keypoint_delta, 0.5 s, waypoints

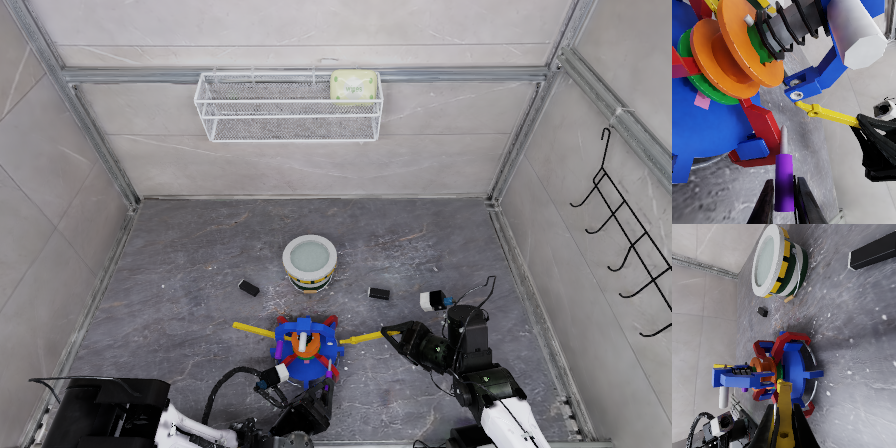R 112 744 340, -70 47 53, 55 84 -2, 11. L -19 801 255, 49 29 82, 53 -85 -2, 12. Camera 885, 0 76 65, 100 0 0

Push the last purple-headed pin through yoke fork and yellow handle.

R500500500505508500494490500 L503493501489500505503480505
